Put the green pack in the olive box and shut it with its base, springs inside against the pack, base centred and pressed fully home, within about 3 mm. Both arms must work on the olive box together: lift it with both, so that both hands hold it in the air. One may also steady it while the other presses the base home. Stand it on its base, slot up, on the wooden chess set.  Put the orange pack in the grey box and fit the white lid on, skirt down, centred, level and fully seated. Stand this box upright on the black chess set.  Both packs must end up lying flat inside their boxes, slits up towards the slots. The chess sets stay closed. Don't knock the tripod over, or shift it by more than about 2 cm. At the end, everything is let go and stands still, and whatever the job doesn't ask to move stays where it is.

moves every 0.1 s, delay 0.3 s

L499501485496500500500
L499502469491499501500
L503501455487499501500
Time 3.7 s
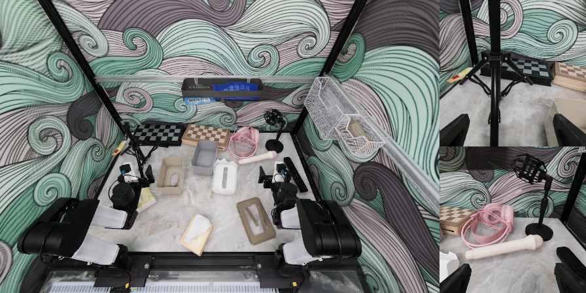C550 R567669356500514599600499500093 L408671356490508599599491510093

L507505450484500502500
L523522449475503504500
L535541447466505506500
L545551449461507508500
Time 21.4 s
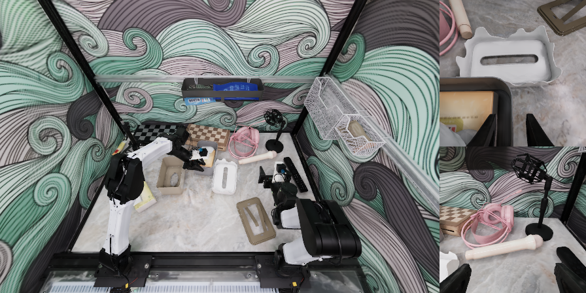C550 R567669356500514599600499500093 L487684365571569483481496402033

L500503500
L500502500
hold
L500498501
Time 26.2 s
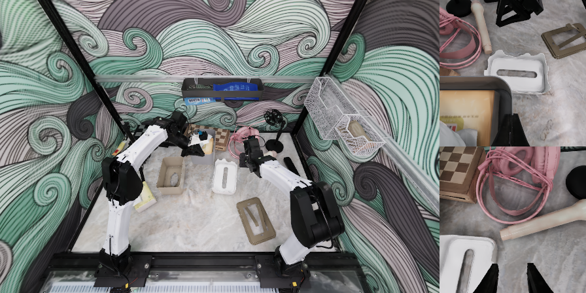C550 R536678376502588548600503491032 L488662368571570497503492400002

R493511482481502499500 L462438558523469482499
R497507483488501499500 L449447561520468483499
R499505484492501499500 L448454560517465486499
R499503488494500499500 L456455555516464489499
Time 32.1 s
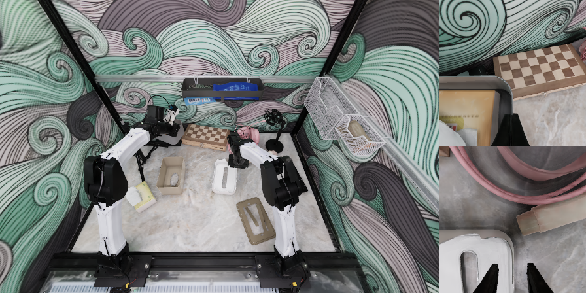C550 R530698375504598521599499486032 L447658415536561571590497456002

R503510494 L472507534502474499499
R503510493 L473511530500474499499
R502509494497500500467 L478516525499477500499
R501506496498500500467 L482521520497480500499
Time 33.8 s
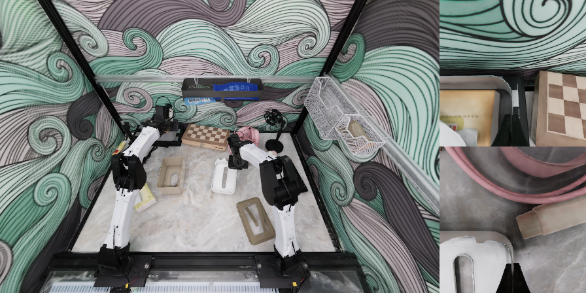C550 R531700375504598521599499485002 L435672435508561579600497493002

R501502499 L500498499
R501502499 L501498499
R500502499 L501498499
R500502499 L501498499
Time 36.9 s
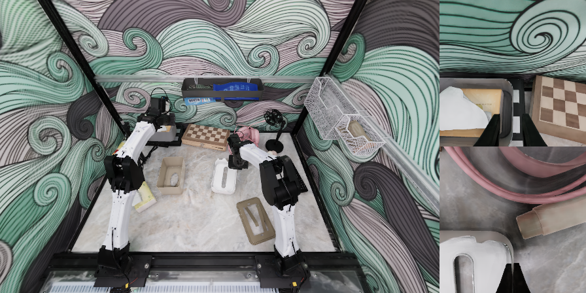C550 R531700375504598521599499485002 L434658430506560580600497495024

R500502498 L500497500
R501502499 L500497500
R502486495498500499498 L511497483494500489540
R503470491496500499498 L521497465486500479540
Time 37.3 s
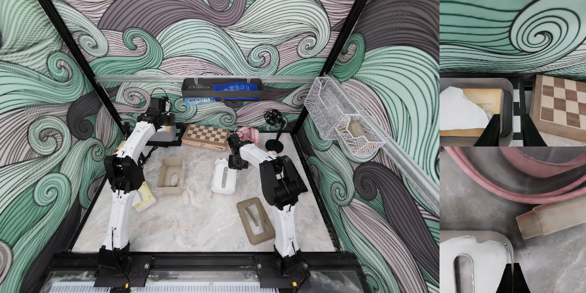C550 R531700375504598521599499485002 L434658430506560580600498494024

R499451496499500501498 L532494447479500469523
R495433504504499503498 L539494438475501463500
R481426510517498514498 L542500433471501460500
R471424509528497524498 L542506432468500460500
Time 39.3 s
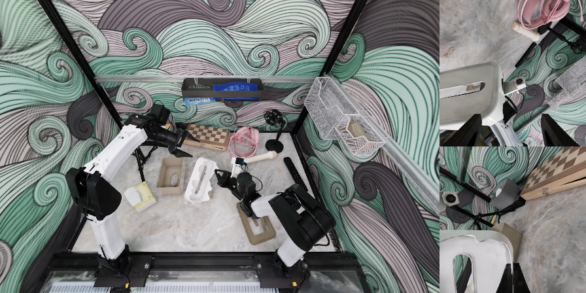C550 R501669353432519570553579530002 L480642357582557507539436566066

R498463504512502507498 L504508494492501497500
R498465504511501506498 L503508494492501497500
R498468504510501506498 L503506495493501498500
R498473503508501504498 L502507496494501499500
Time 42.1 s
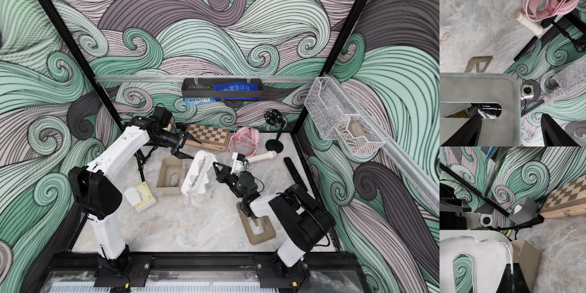C550 R500657354432503573546579540002 L484646355584554501537441571066

L510488497505498498500
L505489498504498498500
L503491496502499498500
L503490495502500498500
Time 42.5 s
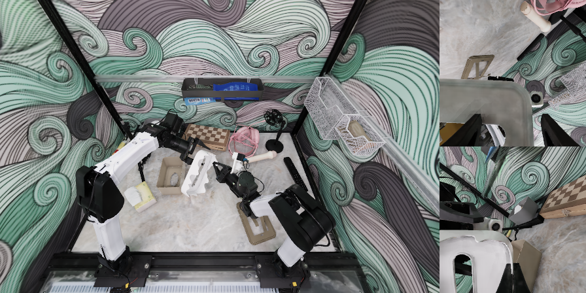C550 R500657354432502573546579540002 L491649353584555501538441571066

L502490494502500498500
L502490494502500498500
L502490494502500498500
L502490494
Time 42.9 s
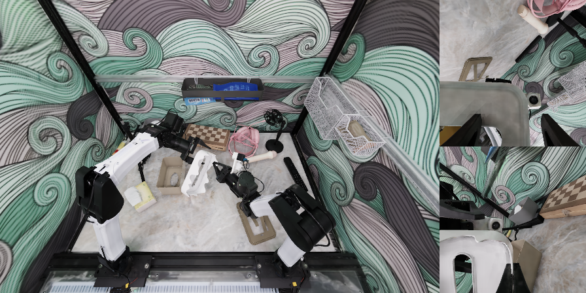C550 R500657354432502573546579540002 L492649353584555502537440571066

L502491494
L503492495
L503495496
R501502500 L503498496499502498500
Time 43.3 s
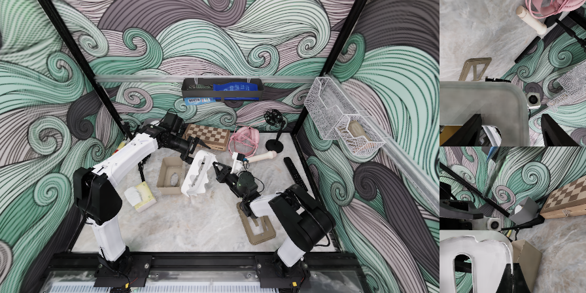C550 R500656354432502573546579541002 L491647353583555505536439570066

R501502500 L503499497
R500502500 L503499496
R500502500 L503499497
R500502500 L503499497
R501502500 L503499497
R500502500 L503499497
R500502500 L503499497
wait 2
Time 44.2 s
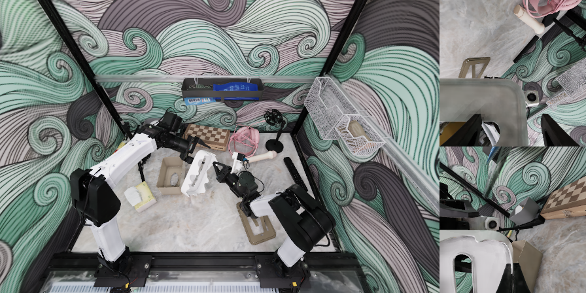C550 R500657354432502573546579541002 L492646352584553504536438570066

L500501500499500500460
L500501500499500500460
R500502499 L500502500499500500460
R499502499 L499503500499499501471
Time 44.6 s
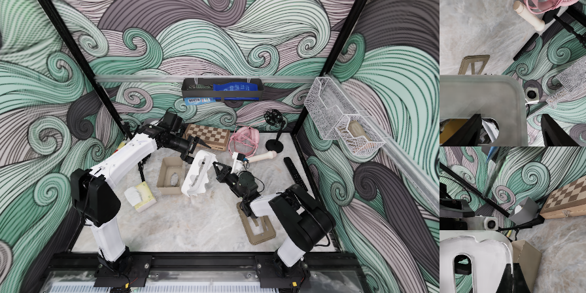C550 R500656355432501574546579541002 L492646352585553503536438570048

R499502499 L499503500499499501472
R499502499 L499503500499499501472
R499502499 L499503500
R499502499 L499503500
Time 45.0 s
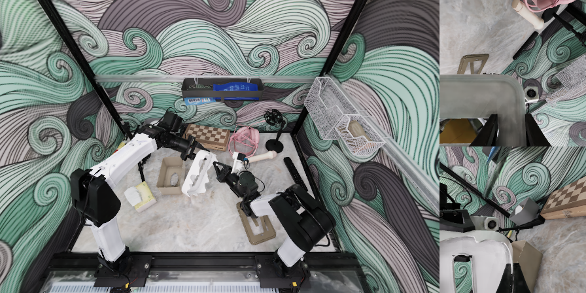C550 R500656354432502573546579541002 L492646352585552503536437569030

R500502499 L499503500
L499503500
L499502500
hold
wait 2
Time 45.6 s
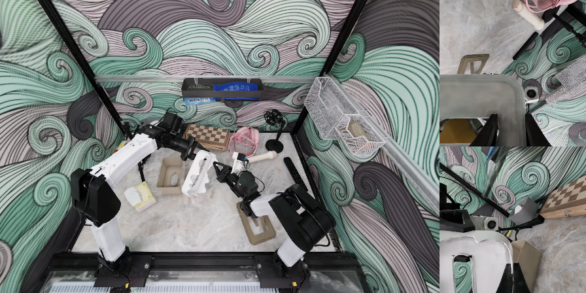C550 R500657354432502573546579540002 L492646352585552503536438570030

R500500499501500500526
R500500499500500500526
R500500500500500500518 L498500501
R502499501 L493499509502498501490
R502499501 L493499509502498501490
R502499501 L494499507502498501490
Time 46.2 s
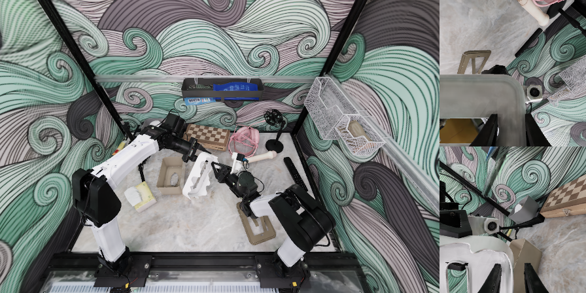C550 R500657354431503573546579541027 L494647349585553500537440570030

R501498501 L496498508503498500490
R501498500 L497498508503499500490
R508498494 L498498506503499500490
R516497488500499500500 L499498505503500500490
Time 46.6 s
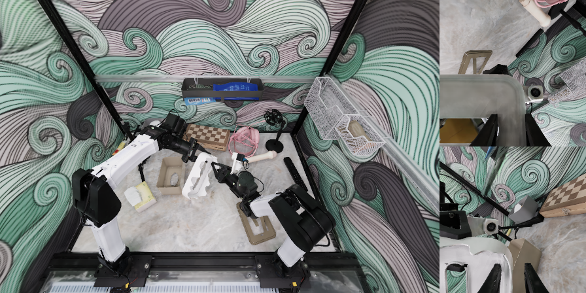C550 R500657354431503573547579541027 L493647350585553500537441571030

R529493479501500500500 L499501503503500501490
R538489475 L498502503503500502490
R526492481 L492495513512500508490
R511497489 L487486523520501514490
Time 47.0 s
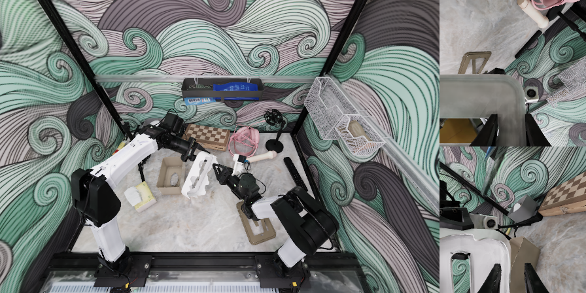C550 R504657351432504573547579540027 L493646350585553501537440571030

R498504497498497500500 L482475536531501519490
R497508498497497499500 L478476543535502523490
R497507498498498499500 L473492546535501527490
R498506499 L470504550536501530490
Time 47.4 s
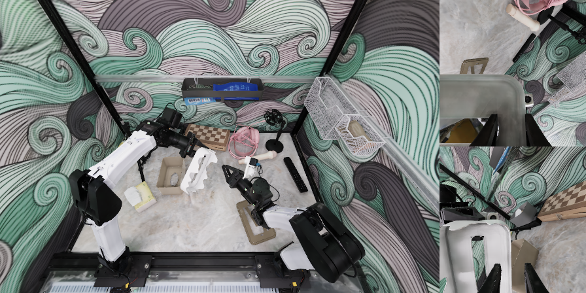C550 R511653347433500575547578541027 L491637357582556512541428557030

R498506499 L466519551535500534490
R499505499 L465523554535500536490
R499505500 L462521555535500537490
R500503500 L461513558537500538490
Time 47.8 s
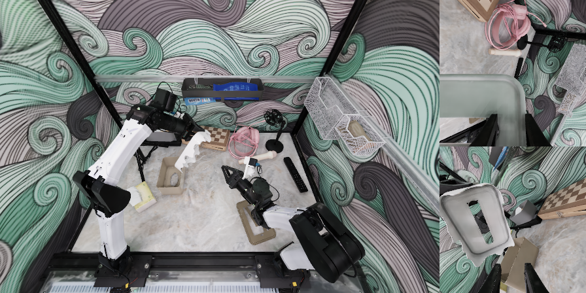C550 R511653346432501574546578542027 L484630371569563535557422525030

R500502500 L459509559537499539490
L459511559536498540490
L458525553532497540490
L457531549530496539490
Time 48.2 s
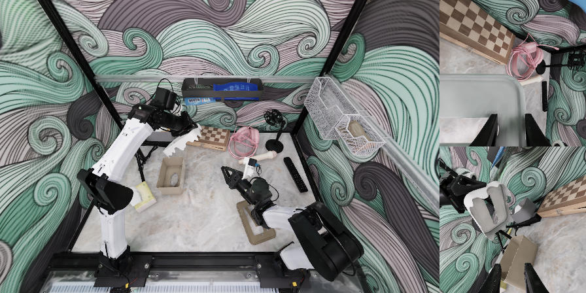C550 R510655346432502573547578541027 L474632385549567556580440501030

L460530540527496535490
L463518535526496530490
L472503527523496522490
L479495519519497515490
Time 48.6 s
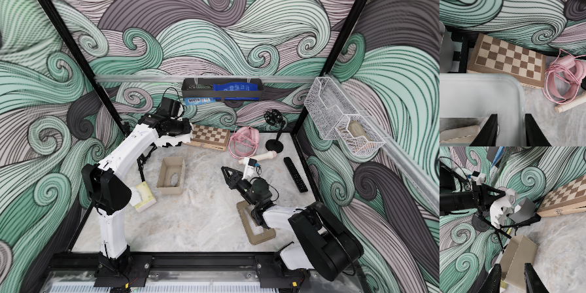C550 R510655346432502573547578541027 L461653398522569569597479490030

L486484514515497509490
L490479509512497505490
L492478507510497503490
L493480505508497502490
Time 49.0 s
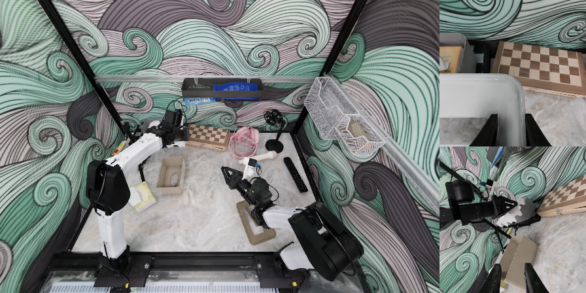C550 R510655346432502573547578541027 L457658402513564576599494488030

L493483503507497502490
L493485502506497502490
L494487502505498501490
L496492501503498501490
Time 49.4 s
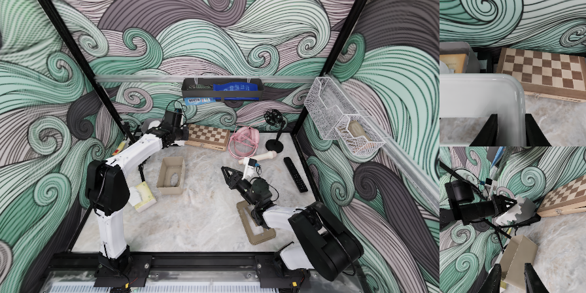C550 R510655346432502573547578541027 L456656403512561578599495489030

L498498501
L500504500
L501505499
L502505499
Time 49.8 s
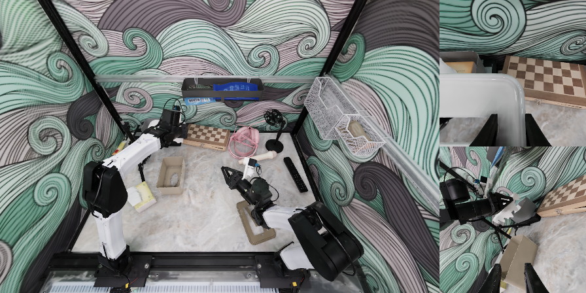C550 R510655346432502573547578541027 L455652404509557582600497491030

L502505499
L502504499
L502504499
L502504499
L501504500
L501504500
L489500513504501500490
L477495526508502499490
L464493537512502499490
L457493544513501499490
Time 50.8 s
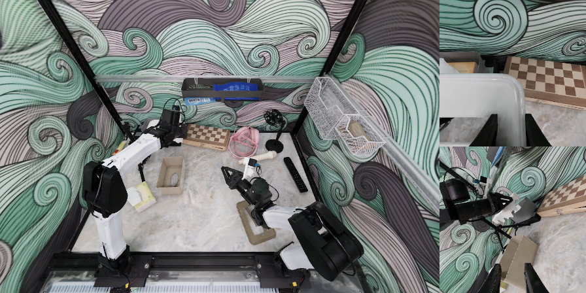C550 R510655346432502573547579541027 L454651405509556582600497491030

L462498544513502500490
L471500542513503500490
L484501537513504499490
L493498533514504498490
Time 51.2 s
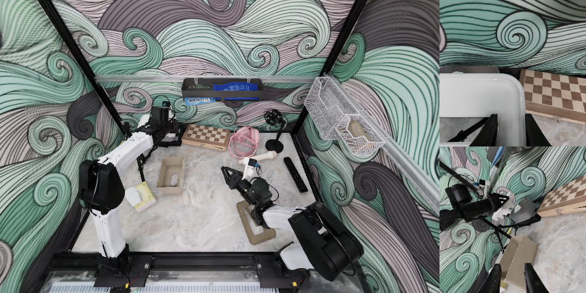C550 R510655346432502573547579541027 L439650414506549587600498495030

L499502528513504498490
L502507525512503499490
L502512520509503499490
L501518515506502499490
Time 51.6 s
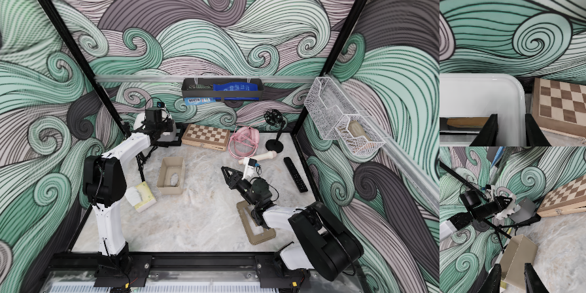C550 R510655346432502573547579541027 L433654422506542590600498494030

L500521511503502499490
L499523509
L500519508
L500516507
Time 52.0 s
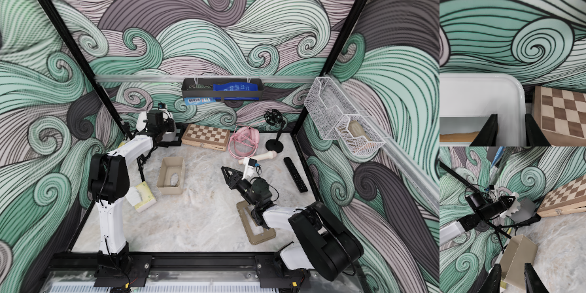C550 R510655346432502573547579541027 L433658426507537593600498493030

L500512507
L500509507
L500509507
L500509507
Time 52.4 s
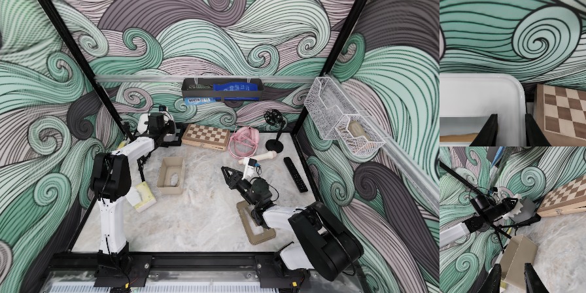C550 R510655346432502573547579541027 L433661427507537593600498493030

L500507507
L500505507
L500503508
L500503508
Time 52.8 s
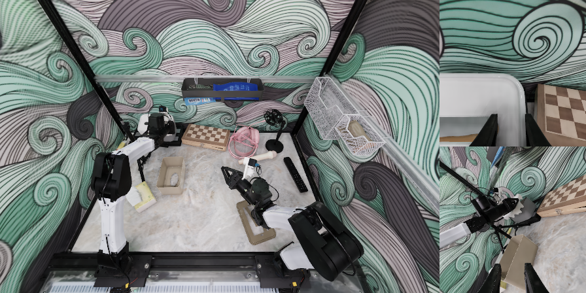C550 R510655346432502573547579541027 L433663427507537593600498494030

L500503508
L501501509502503500490
L501499509502502500490
L501498510502502500490
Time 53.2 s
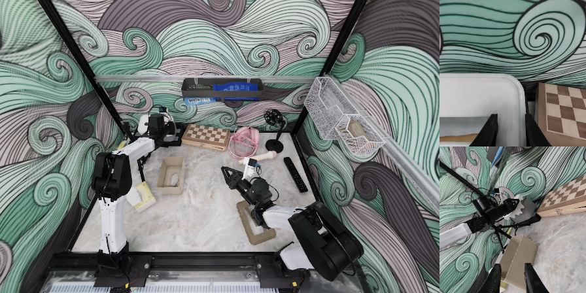C550 R510655346432502573547579541027 L432664428507538592600498494030

L500499509
L500502508
L499505508
L499506509
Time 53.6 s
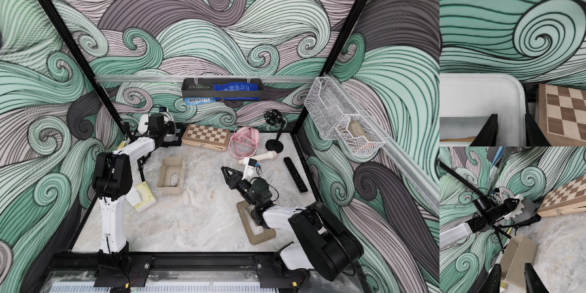C550 R510655346432502573547579541027 L432663429507537593600498493030

L499505511499502500490
L500505512
L500505511498502500490
L500506510497502500490
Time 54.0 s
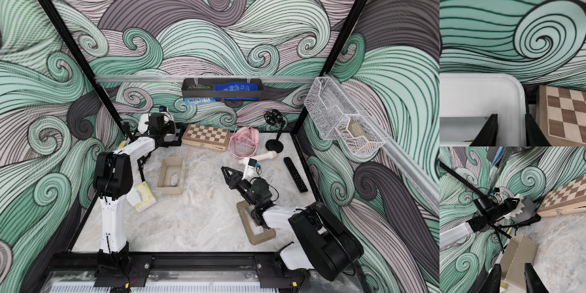C550 R510655346432502573547579541027 L432663430507537593600498493030

L501509509496502500490
L501510508494502500490
L500511507494502500490
L500511507493502500490
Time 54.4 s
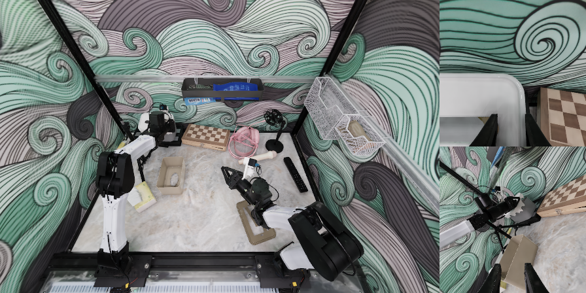C550 R510655346432502573547579541027 L432663432507538592600499494030

L500511507493502499490
L501512507493502499490
L501512506493503499490
L502513505493502499490
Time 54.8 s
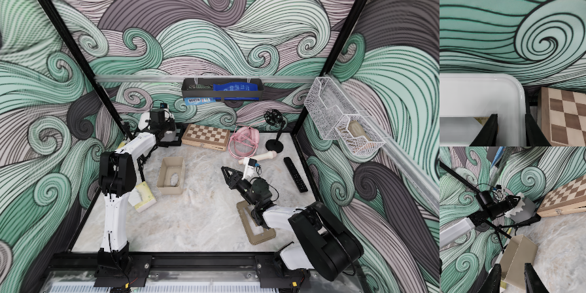C550 R510655346432502573547579541027 L432663434506543590600499494030

L502513505493502499490
L502513505493502499490
L502513506493502499490
L501513505493502498490
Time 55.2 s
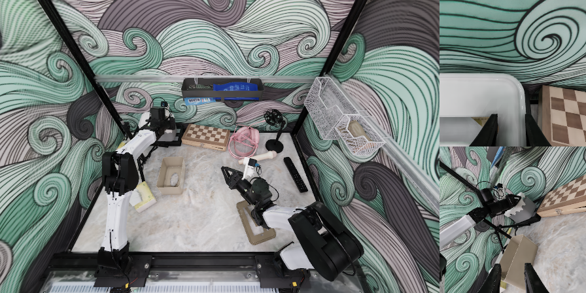C550 R510655346432502573547579541027 L432664435506548587600499494030

L501513505494502498490
L501514504494502498490
L501517504495502498490
L501520503495502498490
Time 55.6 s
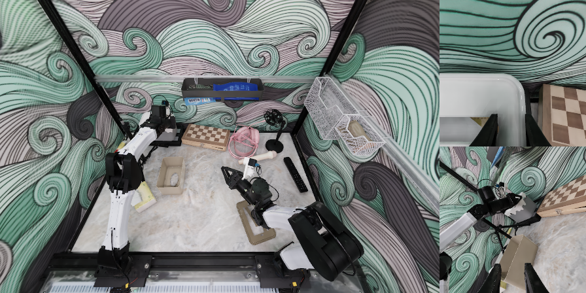C550 R510655346432502573547579541027 L432665436506552585600499493030

L501522502495501498490
L501523503495501498490
L501518503496501498490
L501514502497501498490
